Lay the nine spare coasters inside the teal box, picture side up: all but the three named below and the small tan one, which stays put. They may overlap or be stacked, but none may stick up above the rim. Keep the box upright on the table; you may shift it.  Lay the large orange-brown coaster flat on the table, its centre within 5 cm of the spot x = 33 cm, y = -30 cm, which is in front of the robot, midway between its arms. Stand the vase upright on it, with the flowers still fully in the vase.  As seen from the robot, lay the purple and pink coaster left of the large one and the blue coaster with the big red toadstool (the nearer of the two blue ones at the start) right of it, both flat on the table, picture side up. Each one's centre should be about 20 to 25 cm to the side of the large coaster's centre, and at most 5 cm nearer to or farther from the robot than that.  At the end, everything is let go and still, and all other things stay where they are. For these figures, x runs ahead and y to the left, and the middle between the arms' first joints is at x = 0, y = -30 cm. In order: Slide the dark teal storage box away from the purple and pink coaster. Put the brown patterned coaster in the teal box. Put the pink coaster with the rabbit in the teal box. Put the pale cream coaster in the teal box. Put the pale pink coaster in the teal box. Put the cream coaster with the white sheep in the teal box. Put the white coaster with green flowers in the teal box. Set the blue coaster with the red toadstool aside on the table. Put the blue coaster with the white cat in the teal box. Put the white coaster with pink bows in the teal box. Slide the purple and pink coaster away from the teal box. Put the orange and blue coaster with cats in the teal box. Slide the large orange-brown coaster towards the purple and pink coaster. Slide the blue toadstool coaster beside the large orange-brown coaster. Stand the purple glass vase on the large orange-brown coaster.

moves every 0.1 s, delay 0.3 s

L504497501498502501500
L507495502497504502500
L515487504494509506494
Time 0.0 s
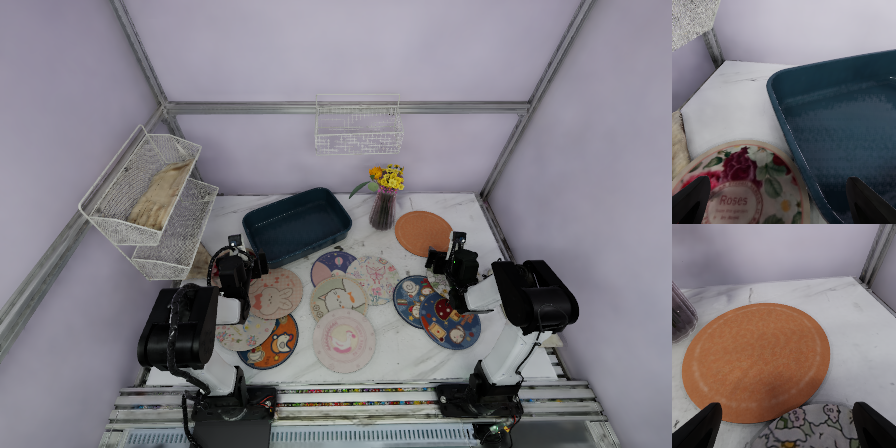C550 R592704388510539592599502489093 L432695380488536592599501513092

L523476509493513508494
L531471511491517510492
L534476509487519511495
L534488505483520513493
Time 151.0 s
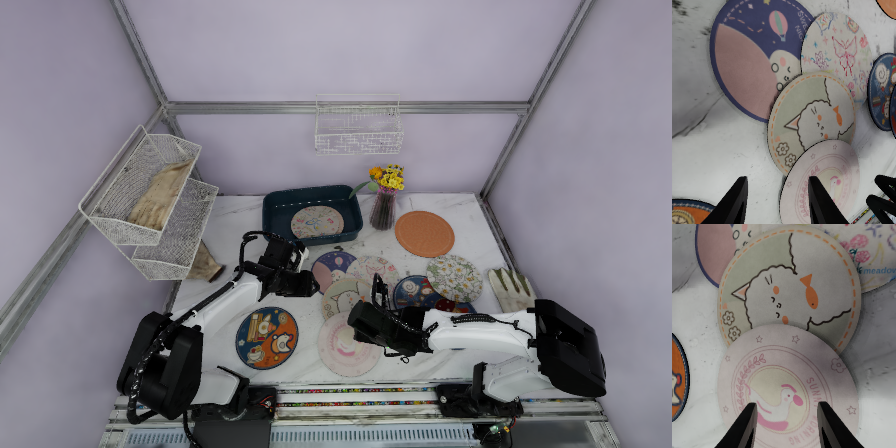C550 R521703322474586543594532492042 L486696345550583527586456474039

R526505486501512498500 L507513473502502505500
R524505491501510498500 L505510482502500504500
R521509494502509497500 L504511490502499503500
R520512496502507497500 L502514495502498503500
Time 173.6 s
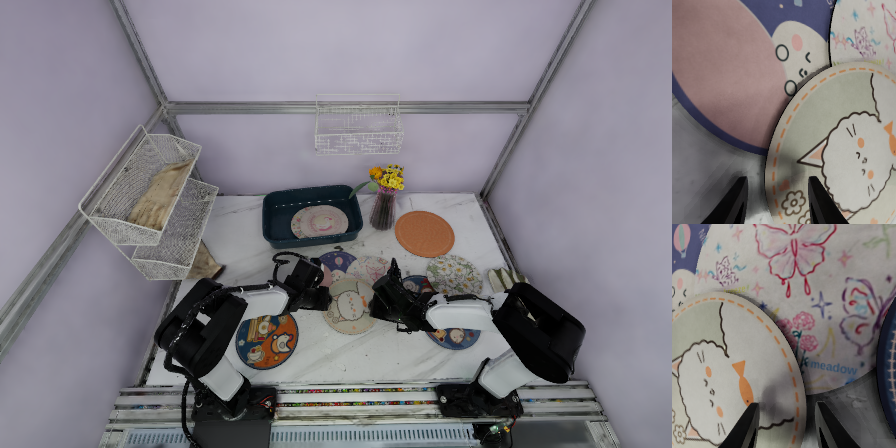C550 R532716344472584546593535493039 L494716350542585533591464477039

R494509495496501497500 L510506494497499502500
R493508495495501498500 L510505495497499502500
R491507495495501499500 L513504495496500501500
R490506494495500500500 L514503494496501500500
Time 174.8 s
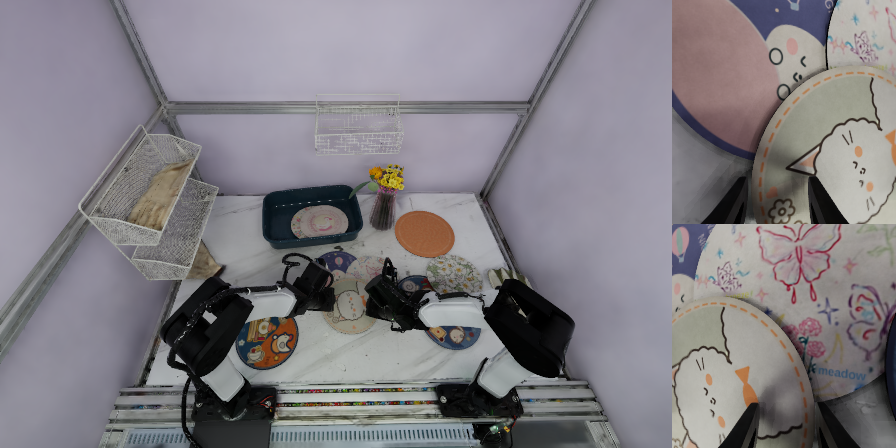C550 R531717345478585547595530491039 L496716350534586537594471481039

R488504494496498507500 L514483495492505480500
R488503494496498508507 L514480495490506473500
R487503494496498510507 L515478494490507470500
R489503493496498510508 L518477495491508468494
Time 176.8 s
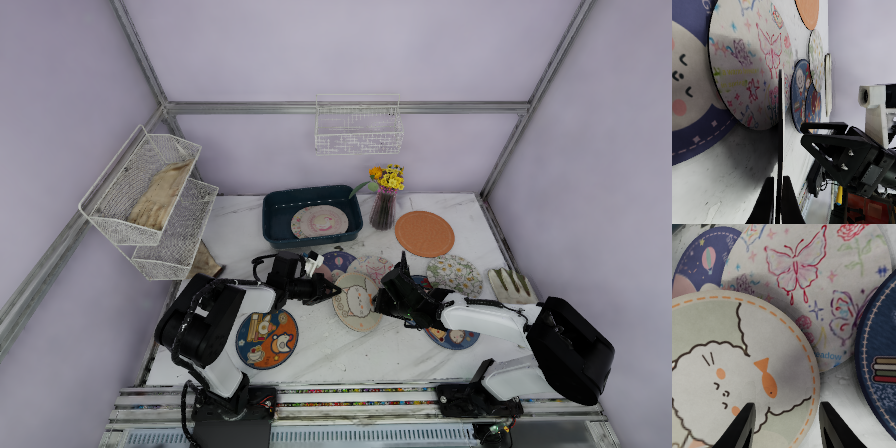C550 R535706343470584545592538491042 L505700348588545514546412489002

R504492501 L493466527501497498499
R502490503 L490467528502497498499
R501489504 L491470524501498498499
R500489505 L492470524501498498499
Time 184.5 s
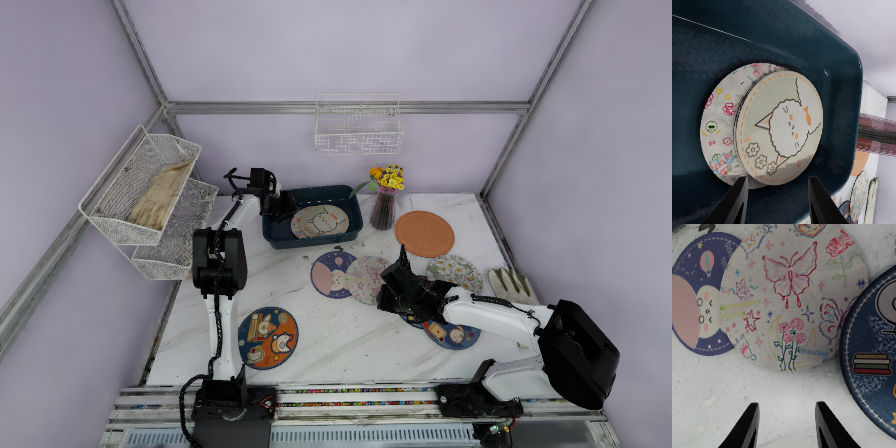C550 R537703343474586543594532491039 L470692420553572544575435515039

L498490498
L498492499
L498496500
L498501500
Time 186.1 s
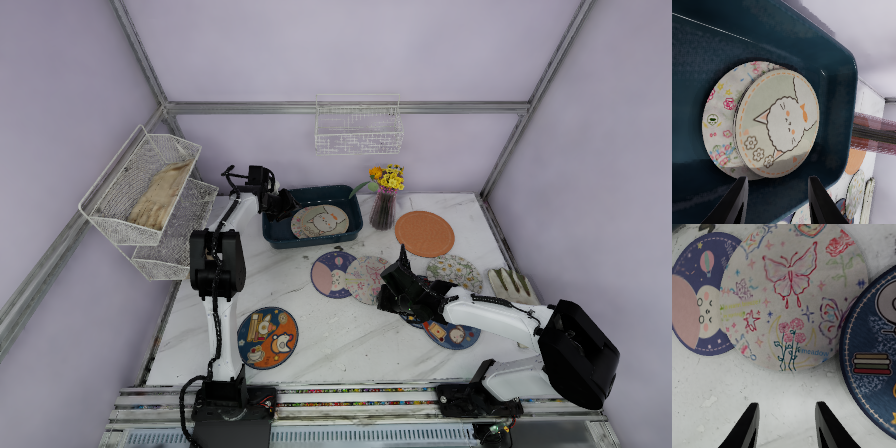C550 R537703343474586543594532491039 L469689418552573544575436517039

R530498506503499500500 L544479481512504503500
R529497506504498500500 L544478483513504503500
R528497506504497500500 L541483485512503503500
R528498506503496500500 L539487486511502503500
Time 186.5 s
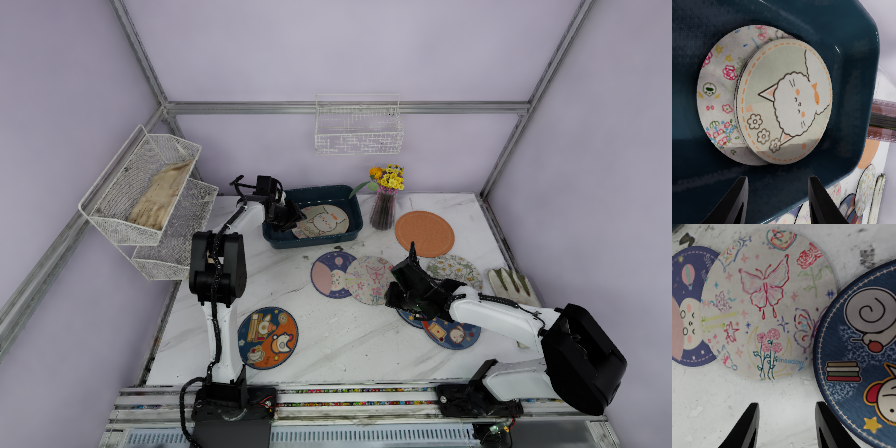C550 R546704346477587544594532486039 L477693409551575542578439516039

R518497504503496500500 L526489492509501502500
R517498503503495500500 L527489492509501502500
R519498503503495500500 L531488491509501502500
R526498505503497500500 L537489487510501503500
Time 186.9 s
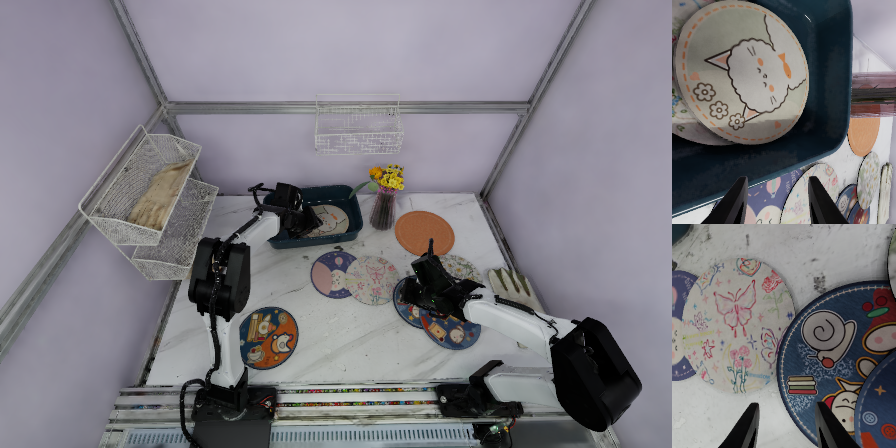C550 R556704349479586547593532483039 L490692401550574544581441508039

R518498504503497500500 L531489490508501502500
R516498503503495500500 L532489491509501501500
R518498503503495500500 L532490492509501501500
R526498505504496500500 L536491489509501502500
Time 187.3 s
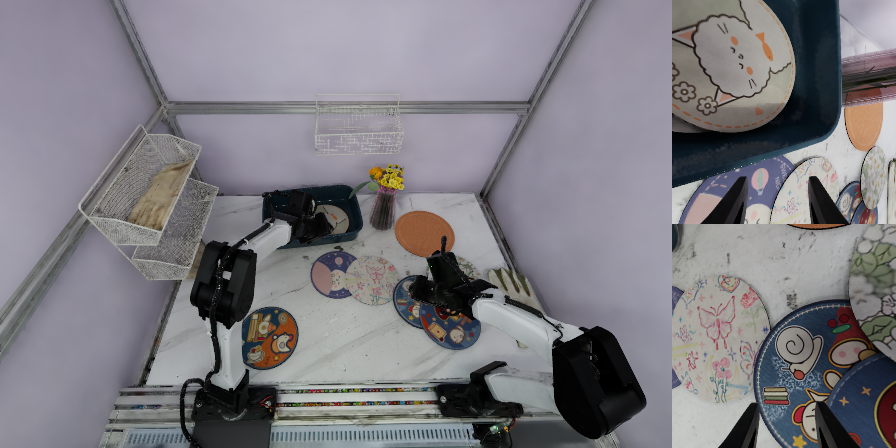C550 R564703351480585548593532482039 L500692396549574546583444503039

R517498503504496500500 L530490492508501501500
R515498503504495500500 L533490492508501501500
R517497504504495500500 L533492492509500501500
R525497507504496500500 L538494491509501502500
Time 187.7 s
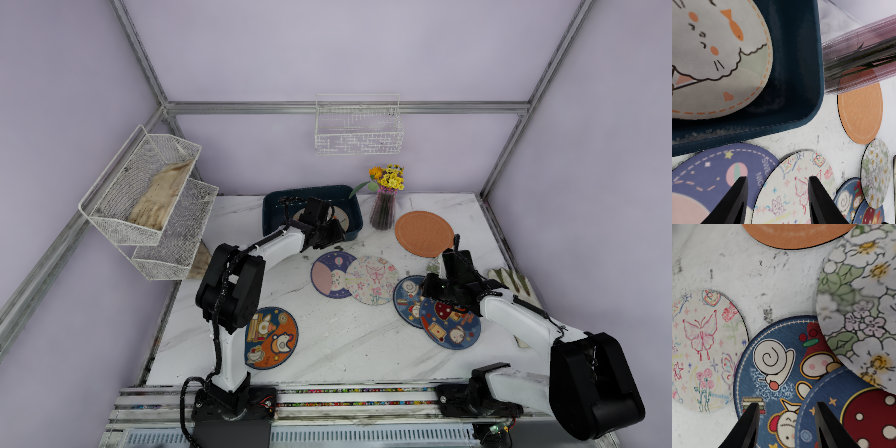C550 R572704353481585550593532481039 L510692392548573548584446497039

R517498504503496500500 L530496493507501501500
R514499504503495500500 L532499493506501502500
R515499505503495500500 L534502495507500502500
R523499508503496500500 L541505495507500503500
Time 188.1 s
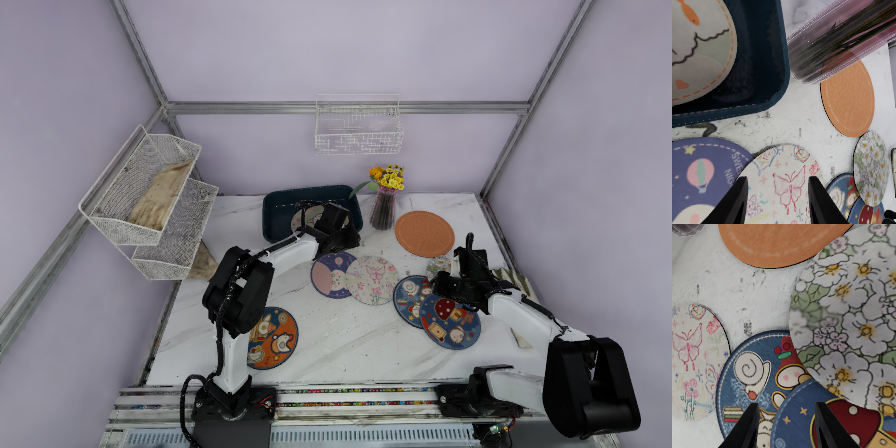C550 R579703355481584551593533481039 L518691388548572551585448493039

R516498507503496500500 L535504498506501502500
R515496509504495500500 L537504499506501502500
R517493512505495500500 L537504500507500502500
R524491515506496500500 L543505500507500502500
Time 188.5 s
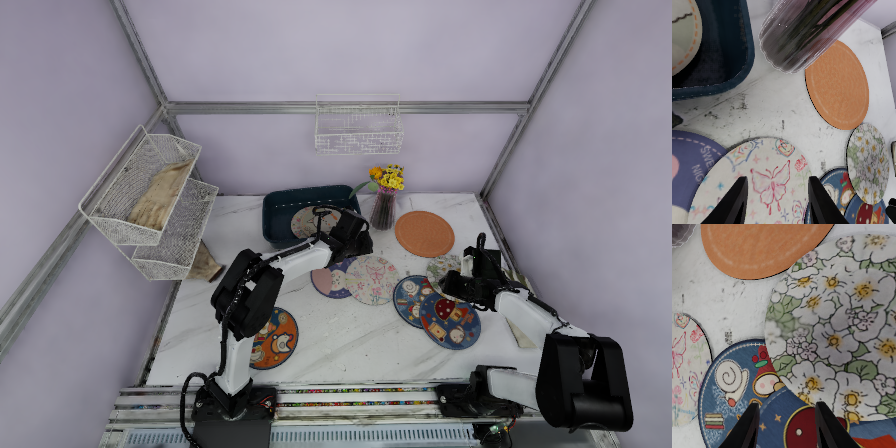C550 R588705355482584551592532479039 L530692383547571552587452487039

R517491513506496500500 L534506499506500502500
R515491513506495500500 L537507497505501502500
R517491513506495500500 L537507499506501502500
R524492515505496500500 L545508499507501503500
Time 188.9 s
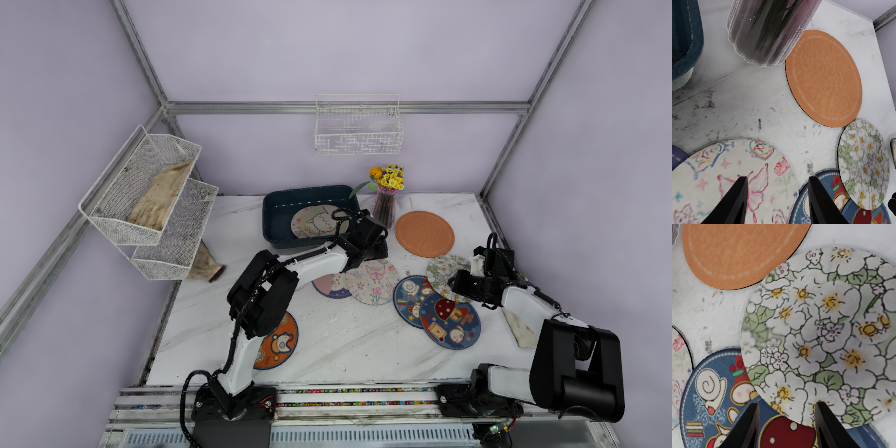C550 R595705357483583552592533479039 L541693381547569555587454483039

R517491512505496500500 L533510498505500503500
R516492512505495500500 L534512495504501503500
R518492512506495500500 L535513496504500504500
R524493514505496500500 L543514497505501504500
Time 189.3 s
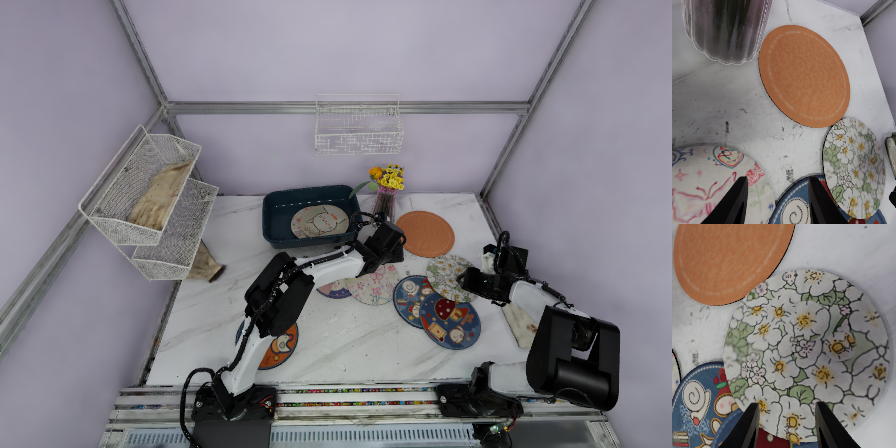C550 R603705360483583554592533478039 L552694380547567557587457478039

R518493511505497500500 L531514497504500504500
R516492512505496500500 L531518493503501505500
R517493511505496500500 L531518495503501506500
R521493512505496500500 L536517498504501505500
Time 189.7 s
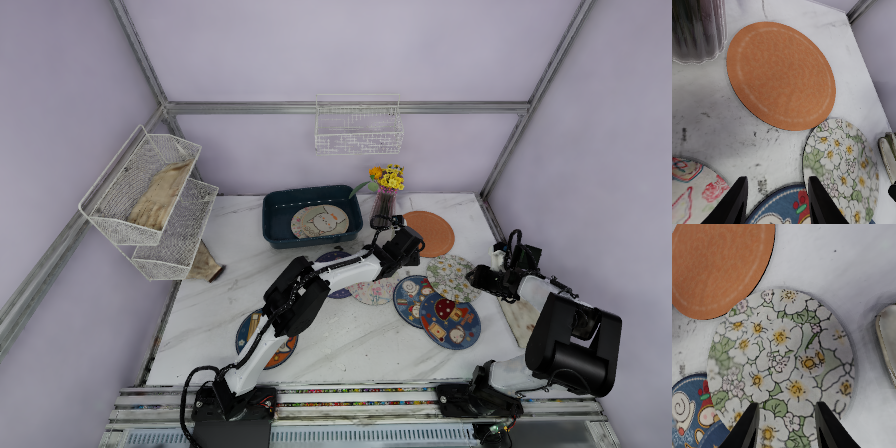C550 R611705362484582555592533478039 L563695379548565559587459475039

R518494510505497500500 L530518496503501505500
R511498509504496500500 L522524493502501506500
R506502508504496500500 L515526495502501506500
R506503508504496500500 L512526498502500505500
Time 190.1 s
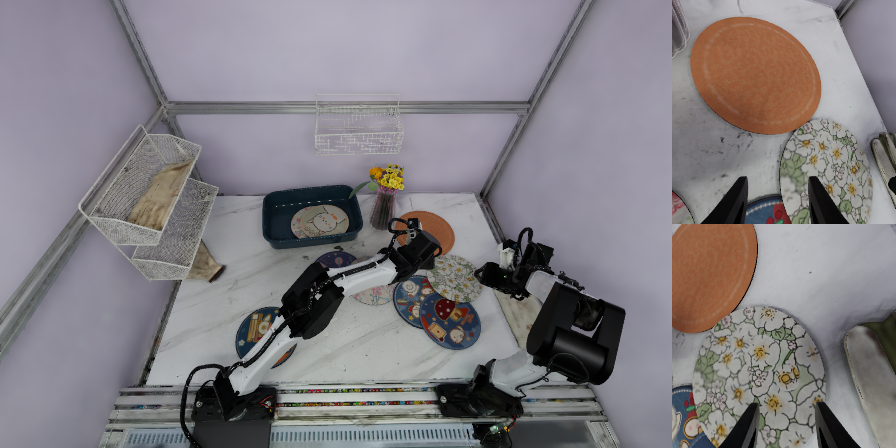C550 R617705364484581557592533478039 L572697379548563561588460473039

R506502508504496500500 L511525498502500505500
R505500507504497500500 L511521497502501504500
R503498507504497500500 L510517496502501504500
R501498507504497500500 L507516496502501503500
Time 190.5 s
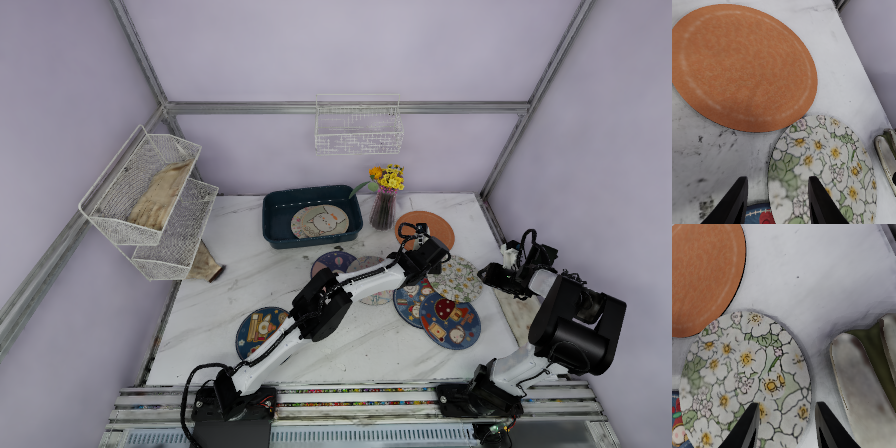C550 R620708365484581557592533479039 L577701378546564561588463472039

R500500506504497500500 L506517497502501503500
R499503505504497501500 L505520497501501503500
R498505504503497501500 L505522497501501503500
R497505502502497501500 L505521497
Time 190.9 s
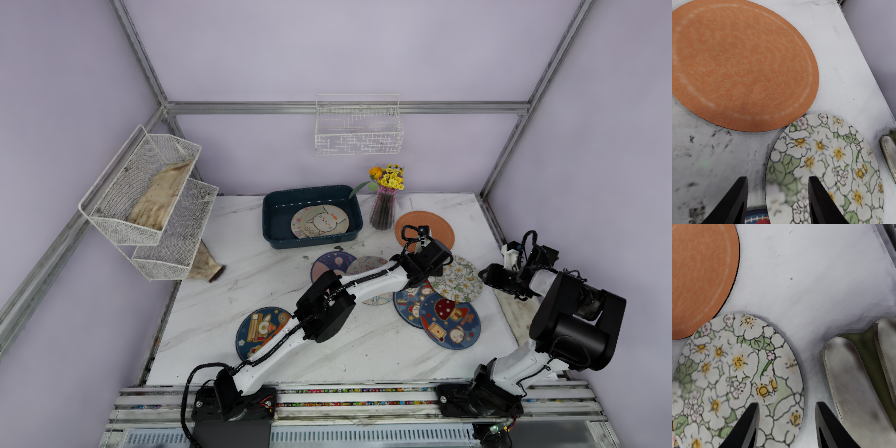C550 R621709366484580558592533479039 L578703378546564561589464471039

R496504500502497501500 L505517497
R495502499502497501500 L505514497
R495502499501497502500 L505513497
R494502498501497502500 L505514497
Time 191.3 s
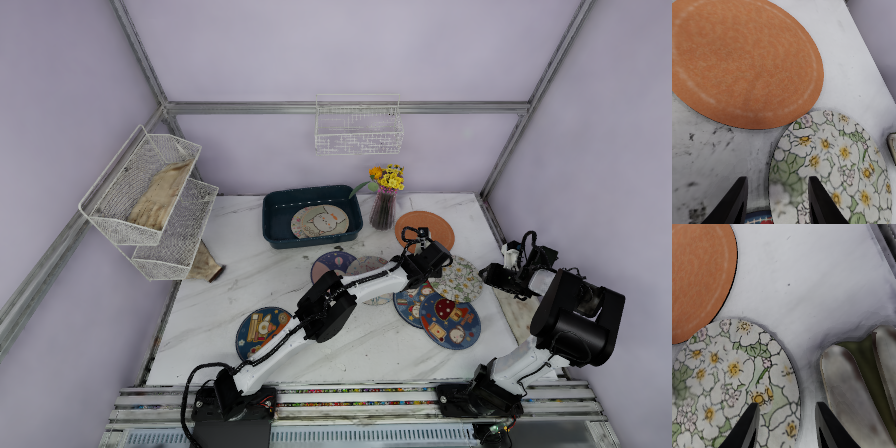C550 R622710367485579559592533480039 L578706378545565561589465472039

R494502498501497502500 L505514497
R495502498500497502500 L504513497
R497501498 L503510498
R498501499 L502502500
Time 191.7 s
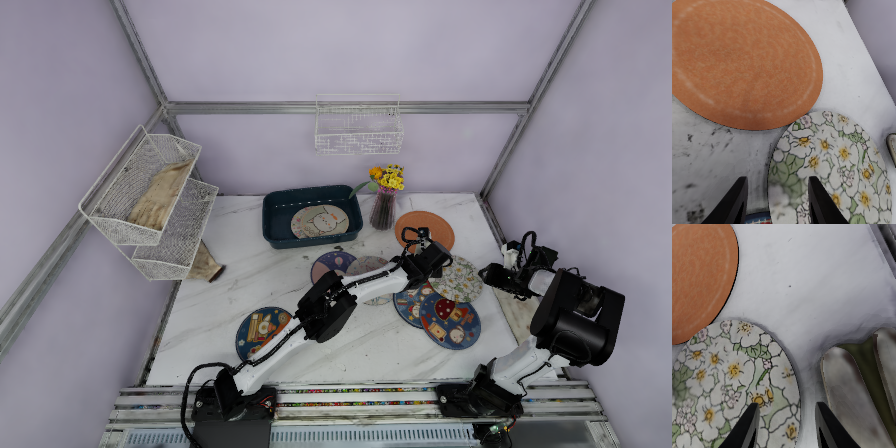C550 R622710367484579560592533481039 L579706378545565561589465471039

L501495502
L501493503
L501494502
L501494501
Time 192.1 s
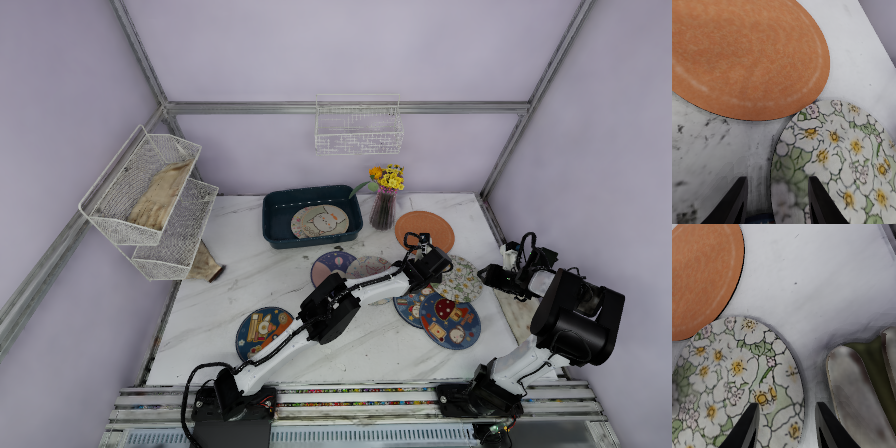C550 R621710367482578560592534483039 L579711376544566561590467470039

L501495501
L500496501
L500497501
R501499501 L499498500
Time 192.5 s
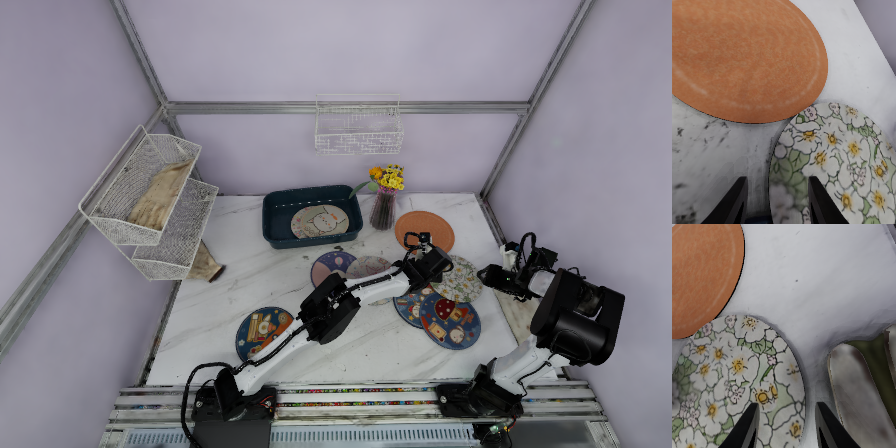C550 R620711366482578559592535483039 L579710377544565561590467470039

R501499501
R501503498501503499500 L501502501500502499500
R500507495501505499500 L503507501500505499500
R499513492501508499500 L505513499500507500500
R500515491501510499500 L506520497499509500500
R504510497502508498500 L503526497498507502500
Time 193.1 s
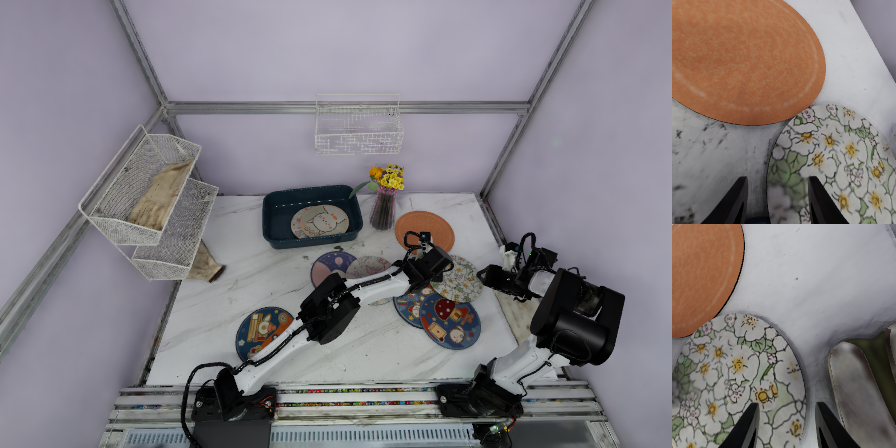C550 R620712366482578559592535482039 L580709377546564562589466469039

R506504502503506497500 L500531497498505502500
R506505503502504497500 L497534498497503503500
R504508501501504498500 L496534498497503503500
R502510500500503498500 L496532498497502503500
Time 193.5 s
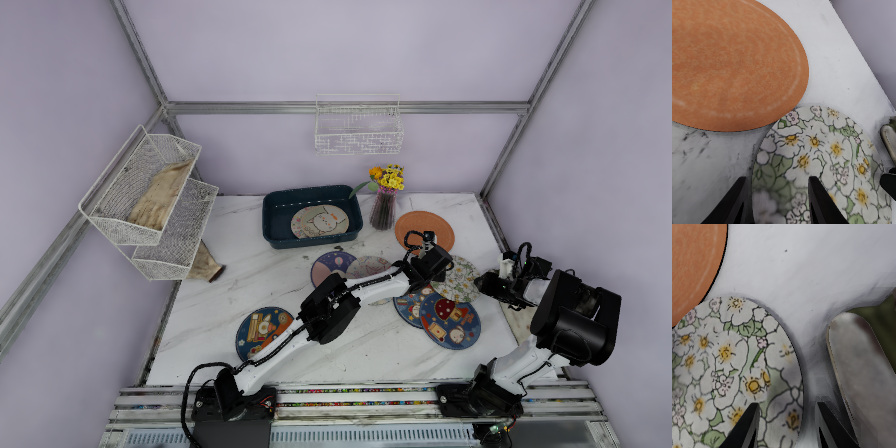C550 R619716363484578560591536477039 L583709376551562560586465463039

R501511499499503499500 L496530498497502503500
R499511497498503499500 L496527498497501503500
R496512496497503500500 L497525498497501503500
R492511496497503500500 L501522496497501502500
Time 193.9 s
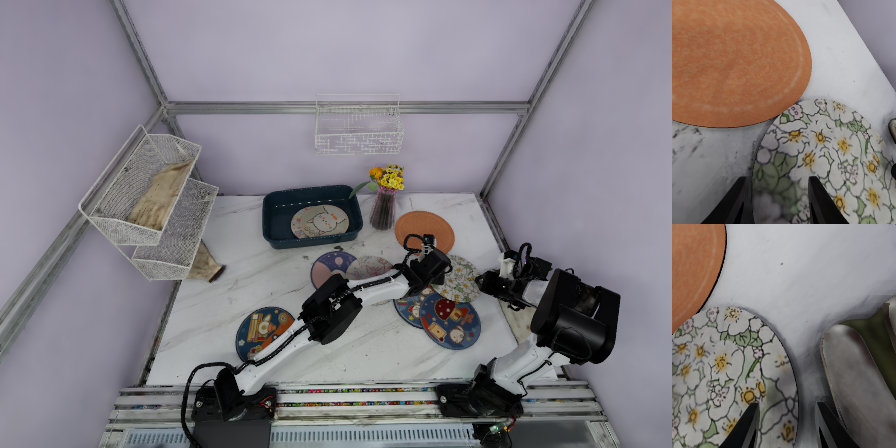C550 R620716365486577563591535477039 L583712376551562559586465462039

R488511496496502501500 L505518495498501502500
R486510496496502501500 L509513495
R486509495495503502500 L510509494
R487508494495503502500 L508510493497500502500
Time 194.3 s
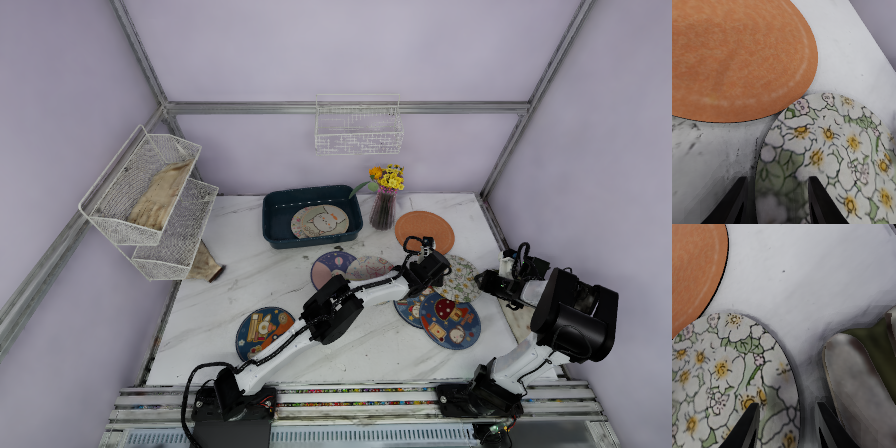C550 R620716366487576564591534478039 L583715376551563559586466462039

R485507493495503502500 L509511489497501502500
R484507493496502503500 L510511487496502501500
R483506493496501503500 L511511485496503501500
R484506492496501504500 L511510484496504500500
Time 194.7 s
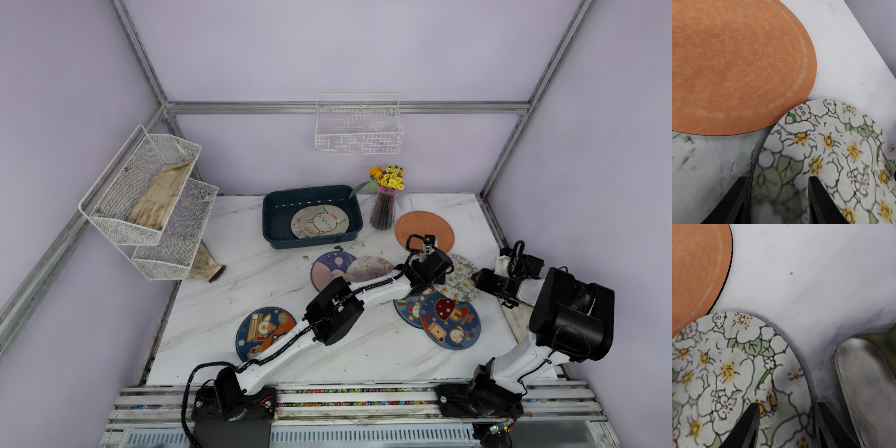C550 R618716368490577563592532476039 L585714379549562561587467464039

R484506492497500504500 L511508483496504500500
R485506491497499505500 L512505482496504499500
R485506491497499505500 L512501483496504499500
R485506491497499505500 L512499483495505496500
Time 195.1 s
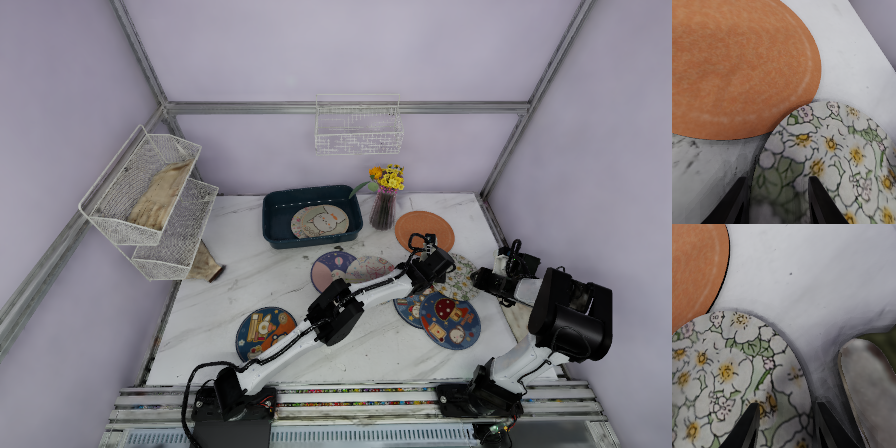C550 R618716368492577563592531474039 L585714379547563562588469465039

R485506491497499506500 L511498483494505494500
R485505492498499507505 L510496483490506488500
R486505492498499509505 L511488485486507481500
R489504493498499509507 L512480486483508475500
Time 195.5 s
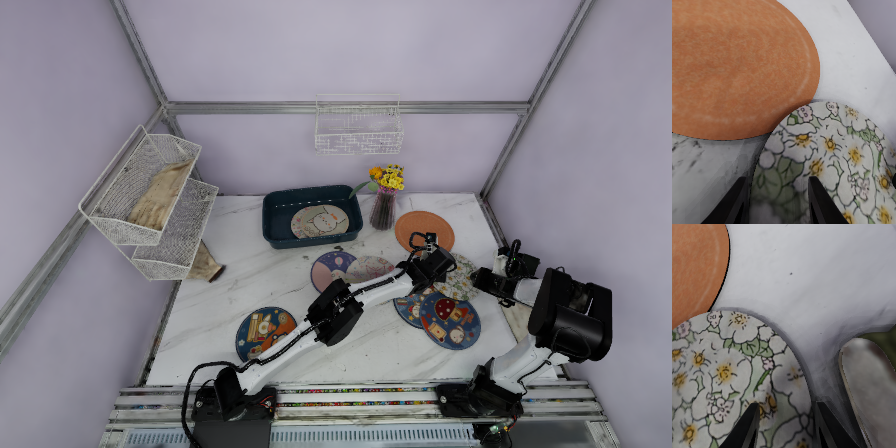C550 R618716368492577563592531474039 L584714379546564562589470465039

R491503494499499510500 L514479487482508472500
R492503494499499509505 L516478486482509471493
R493503495499499509500 L518477485483509471493
R494504495498499507500 L522478483484510472492
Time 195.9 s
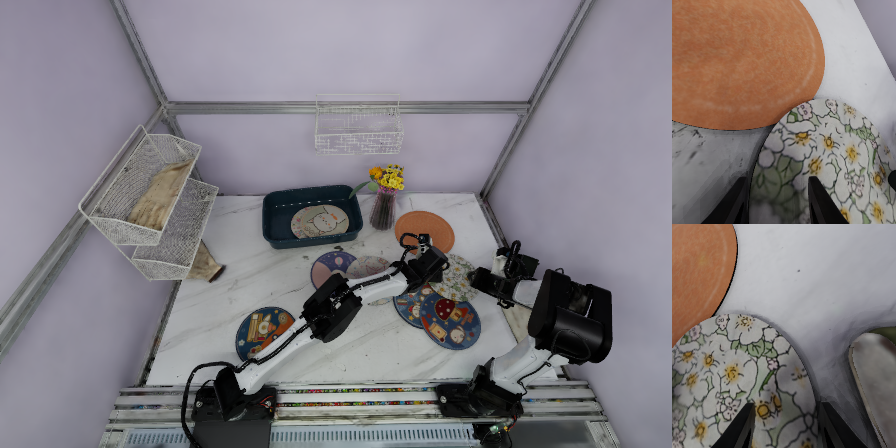C550 R616716368489576564591534475046 L583715379554564555584457468039

R495505495498499506500 L526478479486511473495
R496505495498499505500 L528477476487511475492
R498505495498500504500 L527477478489510476494
R506502494497500502500 L521474482490508479486
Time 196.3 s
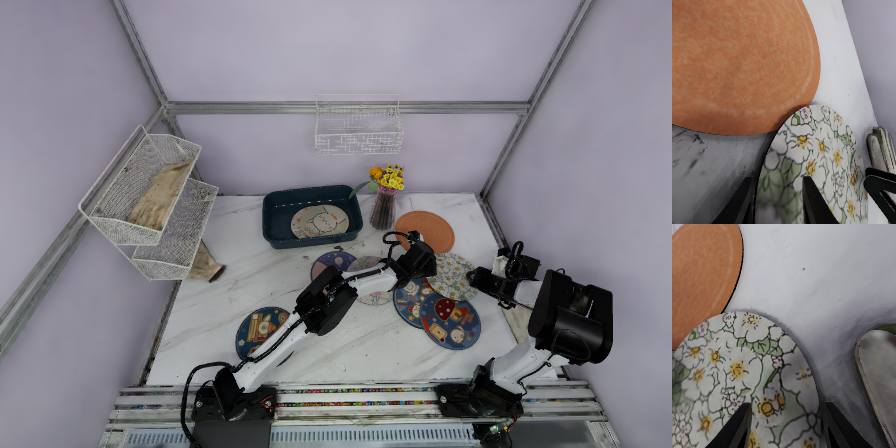C550 R614715367485574565589539476050 L584715379569557545571434476028

R512499493 L517474482491507482489
R520488491 L512475484492506486488
R526478491498501497500 L507477485492505489493
R525470483499501493495 L505475486494505492491
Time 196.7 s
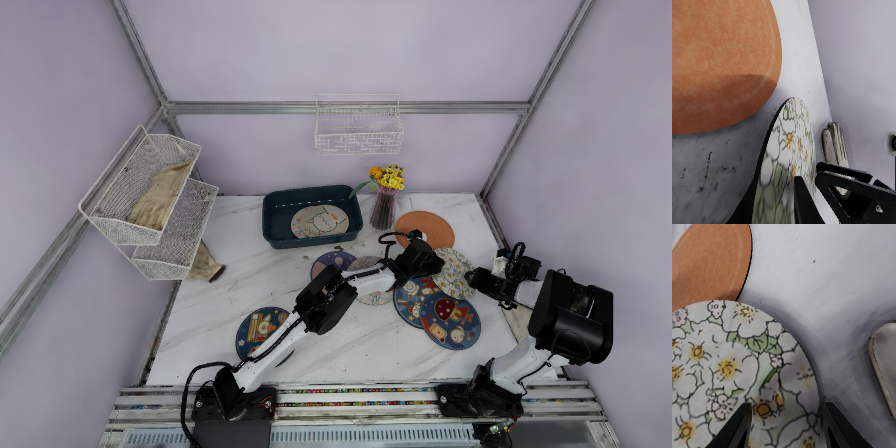C550 R613715366479574564587544477050 L590707378581544538554419478013

R522462477501501488495 L501480488494504497500
R519461485505499486500 L500483490496503499500
R523467504505499484493 L498477491496503499500
R528478519502499485493 L497472491497503498500
